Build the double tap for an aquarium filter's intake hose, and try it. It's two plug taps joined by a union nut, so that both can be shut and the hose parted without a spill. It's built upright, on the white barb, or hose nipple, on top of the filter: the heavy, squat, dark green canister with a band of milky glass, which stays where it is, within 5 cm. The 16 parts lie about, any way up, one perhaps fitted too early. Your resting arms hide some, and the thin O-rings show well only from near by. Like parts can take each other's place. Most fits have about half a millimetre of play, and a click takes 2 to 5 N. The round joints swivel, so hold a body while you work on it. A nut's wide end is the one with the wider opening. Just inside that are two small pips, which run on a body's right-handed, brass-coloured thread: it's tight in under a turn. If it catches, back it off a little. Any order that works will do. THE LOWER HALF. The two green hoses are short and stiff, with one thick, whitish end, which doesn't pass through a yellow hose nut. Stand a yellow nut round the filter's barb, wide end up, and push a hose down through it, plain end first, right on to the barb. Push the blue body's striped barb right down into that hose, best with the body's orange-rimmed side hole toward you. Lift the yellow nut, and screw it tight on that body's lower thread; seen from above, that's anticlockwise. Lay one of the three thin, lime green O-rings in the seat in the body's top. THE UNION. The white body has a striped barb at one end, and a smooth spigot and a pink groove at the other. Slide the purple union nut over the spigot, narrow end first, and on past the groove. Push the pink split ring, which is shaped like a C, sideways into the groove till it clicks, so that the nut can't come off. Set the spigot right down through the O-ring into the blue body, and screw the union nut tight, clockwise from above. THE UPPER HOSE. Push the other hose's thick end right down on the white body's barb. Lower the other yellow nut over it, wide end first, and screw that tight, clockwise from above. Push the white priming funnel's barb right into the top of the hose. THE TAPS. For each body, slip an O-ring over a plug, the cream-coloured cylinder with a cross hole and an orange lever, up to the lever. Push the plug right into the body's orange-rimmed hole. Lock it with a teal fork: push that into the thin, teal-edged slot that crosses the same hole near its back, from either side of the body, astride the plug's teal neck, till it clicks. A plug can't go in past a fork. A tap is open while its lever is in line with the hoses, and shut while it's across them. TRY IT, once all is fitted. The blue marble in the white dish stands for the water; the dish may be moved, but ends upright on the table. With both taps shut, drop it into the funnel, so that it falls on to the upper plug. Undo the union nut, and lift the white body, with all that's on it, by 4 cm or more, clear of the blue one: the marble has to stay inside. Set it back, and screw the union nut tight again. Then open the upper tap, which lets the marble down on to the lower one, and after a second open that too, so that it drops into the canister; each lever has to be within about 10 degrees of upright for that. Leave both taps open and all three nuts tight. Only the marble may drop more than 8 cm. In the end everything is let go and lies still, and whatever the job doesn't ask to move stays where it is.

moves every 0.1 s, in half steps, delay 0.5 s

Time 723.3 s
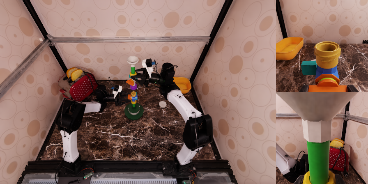C550 R491618381402495520520499598035 L487671382600500504504500400046

R499506504
R499506502
R499506502
R499514502
R499522502501500503490
R499534504
R499544504
R499542504496500501490
R499534504
R498534506494500498490
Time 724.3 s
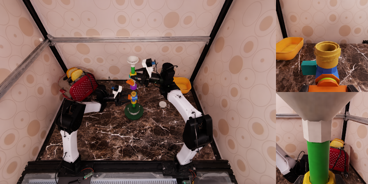C550 R491617381402494519520498598035 L487671382600500504504500400046

R498536506492500497490
R498542506492500497490
R498546506491500497490
R498544506491500497490
R498536506492500497490
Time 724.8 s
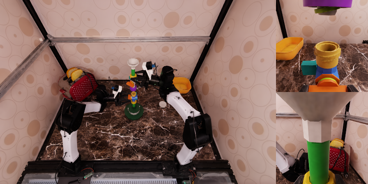C550 R492621381402493519520497598035 L487671382600500504504500400046

R498532506494500498490
R498530506494500498490
R498530506494500498490
R498530506492500497490
R498530506492500497490
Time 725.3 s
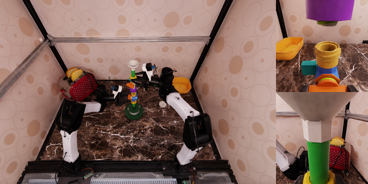C550 R492624381402494519520499598035 L487671382600500504504500400046

R498526506494500498490
R499516504
R499506502
hold
R501496498
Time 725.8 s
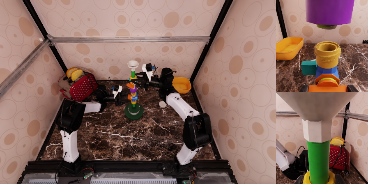C550 R491625381402494519520499598035 L487671382600500504504500400046

R501496498
R501496498
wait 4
R500498500
R500500500504500501490
R500504500
R500508500
R499512502
R499512502498500499490
R499514504
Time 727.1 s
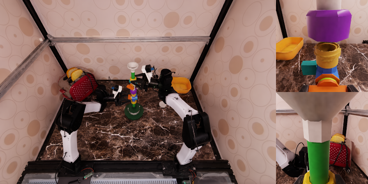C550 R491628382402495520520501598035 L487671382600500504504500400046

R499518504494500498490
R499518504494500498490
R499518504494500498490
R499516504494500498490
R499514504494500498490
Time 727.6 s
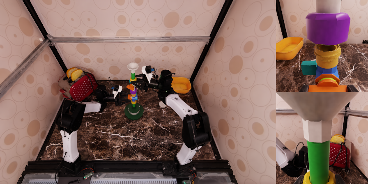C550 R491629382402494520520500598035 L487671382600500504504500400046

R498514506
R498514506
R499514504
R499512504
R499510504
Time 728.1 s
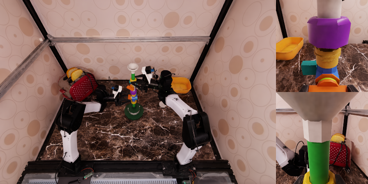C550 R491630382402495520520500598035 L487671382600500504504500400046

R499508502
R499504502
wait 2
R500504500502500501490
R500504500504500501490
R500510500
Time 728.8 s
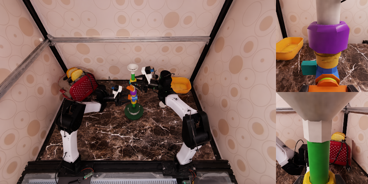C550 R491631382402496520520502598035 L487671382600501504504499400046

R501512498506500500490
R500518500
R500516500504500499490
R501510498
R501506498502500501490
R501508498
R500510500
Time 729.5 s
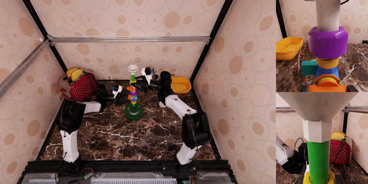C550 R491633382402496520520502598035 L487671382600500503503499400046

R500512500496500499490
R500514500
R500514500
R500516500
R500516500
